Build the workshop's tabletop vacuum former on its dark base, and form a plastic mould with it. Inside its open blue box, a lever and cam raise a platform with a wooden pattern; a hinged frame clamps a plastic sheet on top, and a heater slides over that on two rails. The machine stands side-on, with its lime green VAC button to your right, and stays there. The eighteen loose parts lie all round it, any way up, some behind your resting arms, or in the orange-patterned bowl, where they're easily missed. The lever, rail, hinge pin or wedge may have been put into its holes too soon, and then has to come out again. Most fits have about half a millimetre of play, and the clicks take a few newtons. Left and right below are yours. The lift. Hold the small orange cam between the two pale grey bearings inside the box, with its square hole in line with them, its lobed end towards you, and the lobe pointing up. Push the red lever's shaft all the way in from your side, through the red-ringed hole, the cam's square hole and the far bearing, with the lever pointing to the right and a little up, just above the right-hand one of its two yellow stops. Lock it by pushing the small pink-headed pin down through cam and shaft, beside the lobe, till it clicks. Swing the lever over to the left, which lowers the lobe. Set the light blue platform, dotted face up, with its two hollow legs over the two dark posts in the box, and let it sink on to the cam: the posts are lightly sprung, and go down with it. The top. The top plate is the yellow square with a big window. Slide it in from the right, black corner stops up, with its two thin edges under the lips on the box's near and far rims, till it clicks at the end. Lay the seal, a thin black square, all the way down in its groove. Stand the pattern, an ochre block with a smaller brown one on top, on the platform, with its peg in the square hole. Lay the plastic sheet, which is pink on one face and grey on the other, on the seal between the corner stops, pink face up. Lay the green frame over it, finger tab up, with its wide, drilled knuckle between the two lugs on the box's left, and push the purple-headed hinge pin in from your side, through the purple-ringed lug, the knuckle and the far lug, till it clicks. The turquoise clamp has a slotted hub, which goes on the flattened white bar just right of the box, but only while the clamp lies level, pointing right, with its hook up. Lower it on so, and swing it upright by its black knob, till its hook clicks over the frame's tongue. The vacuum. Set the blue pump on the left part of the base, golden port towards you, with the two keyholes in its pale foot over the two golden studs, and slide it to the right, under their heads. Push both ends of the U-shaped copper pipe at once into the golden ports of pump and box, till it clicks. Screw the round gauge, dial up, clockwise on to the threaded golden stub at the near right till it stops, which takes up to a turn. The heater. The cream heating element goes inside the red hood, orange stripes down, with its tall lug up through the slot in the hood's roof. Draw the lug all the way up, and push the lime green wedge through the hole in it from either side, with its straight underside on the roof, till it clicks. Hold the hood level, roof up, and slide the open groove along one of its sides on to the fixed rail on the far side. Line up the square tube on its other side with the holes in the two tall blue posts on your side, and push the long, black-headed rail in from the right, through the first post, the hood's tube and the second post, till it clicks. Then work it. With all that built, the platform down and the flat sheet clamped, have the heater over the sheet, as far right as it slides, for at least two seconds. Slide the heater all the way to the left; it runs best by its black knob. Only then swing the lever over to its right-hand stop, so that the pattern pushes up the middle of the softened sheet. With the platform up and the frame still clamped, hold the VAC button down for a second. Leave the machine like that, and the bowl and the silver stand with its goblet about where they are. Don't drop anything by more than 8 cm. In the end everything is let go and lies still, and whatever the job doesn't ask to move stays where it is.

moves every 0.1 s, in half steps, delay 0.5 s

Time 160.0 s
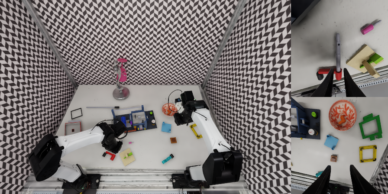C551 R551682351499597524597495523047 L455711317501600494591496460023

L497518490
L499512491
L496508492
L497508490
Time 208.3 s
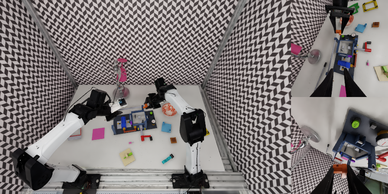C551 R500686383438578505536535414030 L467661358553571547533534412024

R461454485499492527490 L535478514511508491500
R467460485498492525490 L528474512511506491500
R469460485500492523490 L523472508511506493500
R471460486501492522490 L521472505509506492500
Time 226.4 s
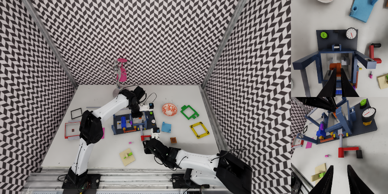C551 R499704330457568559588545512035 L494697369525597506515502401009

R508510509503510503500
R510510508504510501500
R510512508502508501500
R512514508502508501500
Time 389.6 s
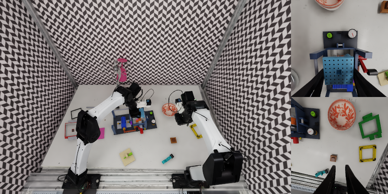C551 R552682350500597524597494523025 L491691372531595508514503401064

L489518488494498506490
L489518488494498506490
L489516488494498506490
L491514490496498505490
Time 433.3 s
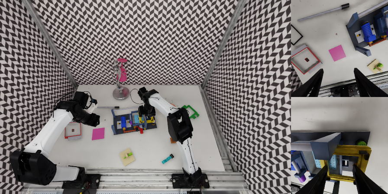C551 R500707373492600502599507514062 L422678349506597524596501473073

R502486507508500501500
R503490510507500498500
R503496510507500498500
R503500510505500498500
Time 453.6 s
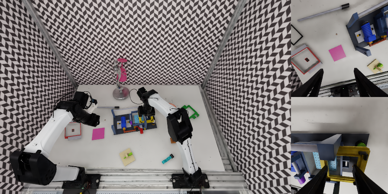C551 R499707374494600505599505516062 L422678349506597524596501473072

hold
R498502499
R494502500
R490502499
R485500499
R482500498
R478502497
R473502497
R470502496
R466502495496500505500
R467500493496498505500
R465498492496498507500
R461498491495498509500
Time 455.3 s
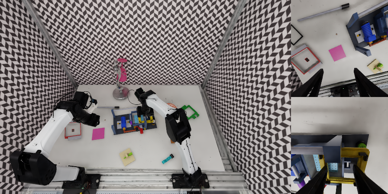C551 R498707374498600508599500514062 L422678349506597524596501473072

R443498489494496517500
R436498489495494520500
R436498489495494520500
R439498487495494520500
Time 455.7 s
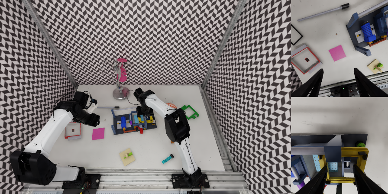C551 R498707374501600508599498514062 L422678349506597524596501473072

R449498489494496519500
R461498491492496516500
R467498491493498514500
R469498492494498513500
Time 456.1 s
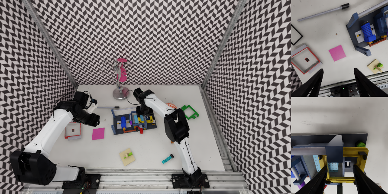C551 R497707374501600507599498513062 L422678349506597524596501473072

R474496491494498511500
R477496492495498509500
R477496492495498509500
R477496492497498509500
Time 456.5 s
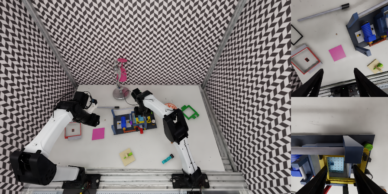C551 R493707374498600508599501515062 L422678349506597524596501473072

R479496493497498509500
R479496493497498509500
R479496493497498509500
R481496494497498509500
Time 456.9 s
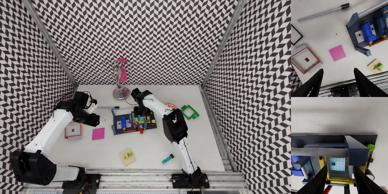C551 R493707374497600506599502515062 L422678349506597524596501473072

R481496494497498509500
R481496494497498509500
R481496494497498509500
R481496494499498510500
R481496494497498509500
R481496494497498509500
R497498497497498508500
R511498499499498504500
R513498500
R524474498
R537450498
R537450498
R535452497
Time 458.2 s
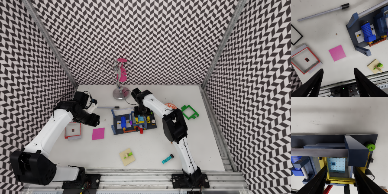C551 R493707374497600506599502514062 L422678349506597524596501473072

R535452497504498495500
R535454497506498494500
R535454497507498492500
R534456499507498492500
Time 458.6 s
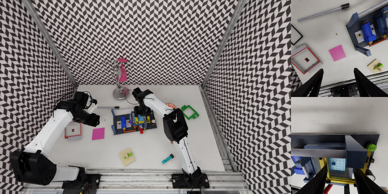C551 R493707374494600503599506514062 L422678349506597524596501473072

R534458501507498492500
R534476505506500489500
R532500507503502486500
R528518505501502485500
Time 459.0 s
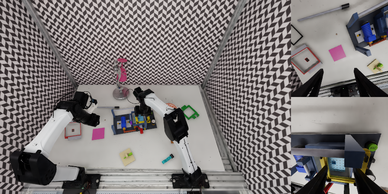C551 R493706373492600502599508514062 L422678349506597524596501473072

R521520507499502489500
R514518507500502494500
R508518503
R502516501
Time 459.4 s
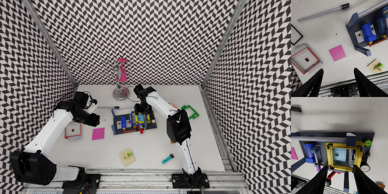C551 R493698372489599504598510516062 L422678349506597524596501473072

R499516497
R498514499
R498512499
R496510501
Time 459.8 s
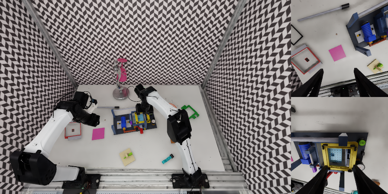C551 R496699373493600506599506516062 L422678349506597524596501473072

R496508501
R496506501
R498504499
hold
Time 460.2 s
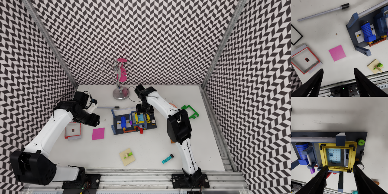C551 R497700373494600505599505516062 L422678349506597524596501473072

hold
hold
R514492503
R527486507
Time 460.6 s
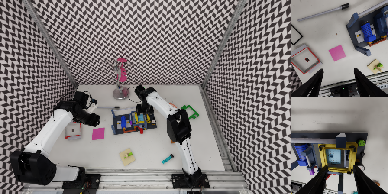C551 R496701373494600505599505516062 L422678349506597524596501473072

R537500509
R540512507
R533516503
R515498505505498504500
R496486507509498505500
R485482506511498506500
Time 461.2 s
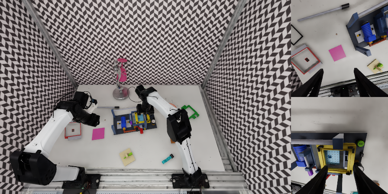C551 R498701374495600505599504515062 L422678349506597524596501473072

R484484503509498505500
R485486501507498504500
R483486500507498504500
R482484498507498504500
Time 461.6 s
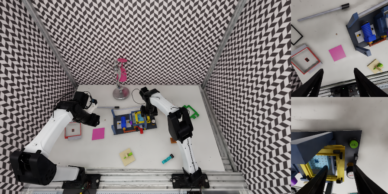C551 R504708374498600501599502514062 L422678349506597524596501473072

R484484497
R484482497
R484480499
R486480497
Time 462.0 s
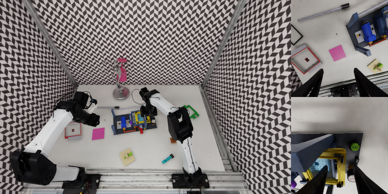C551 R503709375496600503599503514062 L422678349506597524596501473072

R488480498
R492480499
R492480499
R493480502
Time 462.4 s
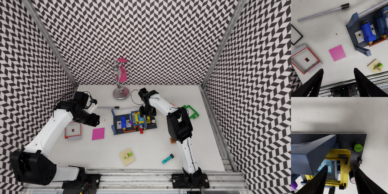C551 R502710374496600504599504515062 L422678349506597524596501473072

R493482502
R495482502
R497482503
R497482503
R497484503
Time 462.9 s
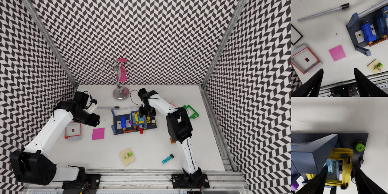C551 R501710374496600504599504515062 L422678349506597524596501473072

R499488504
R499492502
hold
hold
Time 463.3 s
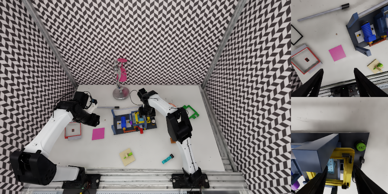C551 R500709374496600504599504515062 L422678349506597524596501473072

hold
R496498501
R490498499
R486500497
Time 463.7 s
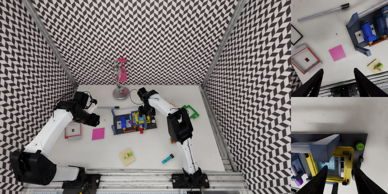C551 R500707374495600505599504515062 L422678349506597524596501473072

R486506493
R489510490
R486512491
R482514490
R478514490494500500500
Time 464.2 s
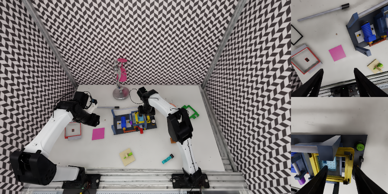C551 R499706375494600507599505516062 L422678349506597524596501473072

R479518488494500500500
R485526488492500499500
R489532488491502497500
R489532490491502497500
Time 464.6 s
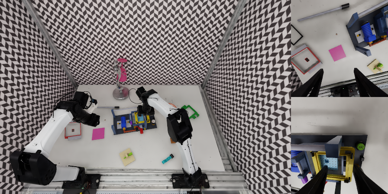C551 R498705375495600508599504515062 L422678349506597524596501473072

R486532491491500497500
R488536492489500494500
R489542490489500496500
R489546488487500495500
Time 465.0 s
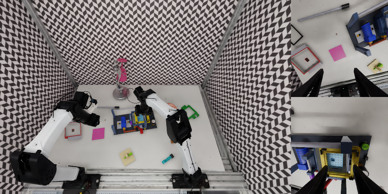C551 R494702374493599510599506516062 L422678349506597524596501473072

R487546487486500497500
R485546488486500497500
R485544488488500498500
R491544489489500496500
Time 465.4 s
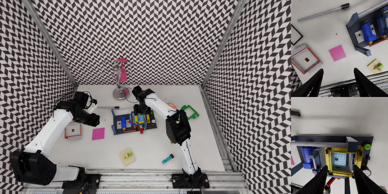C551 R491701374491599511598507516062 L422678349506597524596501473072

R497544490489500496500
R500544494489500496500
R500544494489500494500
R502544494489500494500
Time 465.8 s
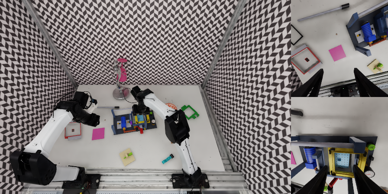C551 R489701374490599510598508516062 L422678349506597524596501473072

R502544494489500494500
R503540492489500494500
R502524494492500497500
R501508496
hold
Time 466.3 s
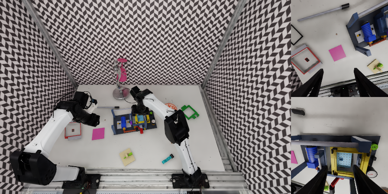C551 R488701373489599510598509516062 L422678349506597524596501473072

R502496501
R502496501
R502496501
R502496501
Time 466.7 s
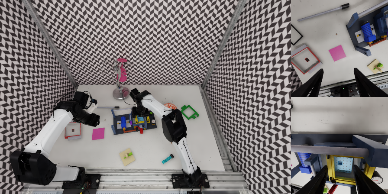C551 R488707373492600505598507516062 L422678349506597524596501473072

R502496501
R502496501
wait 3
R504490501
R506484500
R504478499
R503470499
R514470503
R527476507
R539480509
R546482507
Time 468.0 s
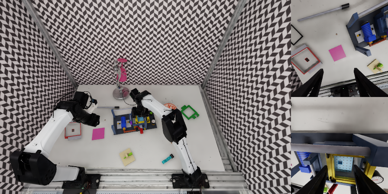C551 R488707372492600504598507516062 L422678349506597524596501473072

R544484507506496502500
R538486507506494502500
R544488509506496500500
R545492511
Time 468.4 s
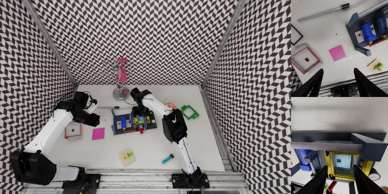C551 R490705372492600503599507515062 L422678349506597524596501473072

R533492509506496500500
R516498508505496498500
R502502505508496496500
R500502506508496496500
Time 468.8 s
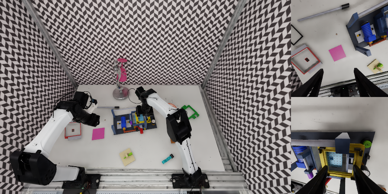C551 R496704373491600503599509515062 L422678349506597524596501473072

R500506506506498496500
R501510504506498496500
R499512504506498496500
R495512502504498495500
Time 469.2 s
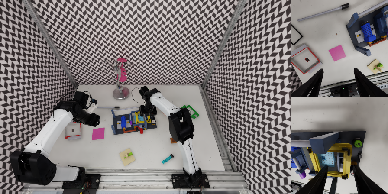C551 R501705373492600502599508514062 L422678349506597524596501473072

R491508501
R487508502
R487508502
R488508504
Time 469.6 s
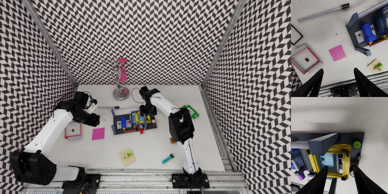C551 R502705374493600503599507514062 L422678349506597524596501473072

R492508506
R496508507
R496508507
R496508507
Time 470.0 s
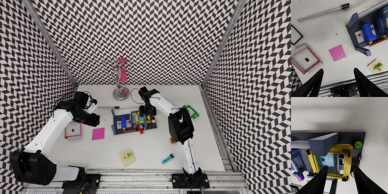C551 R501706373493600504599506515062 L422678349506597524596501473072

R496508507
R496508505
R497510503
R499508504
R499504504
hold
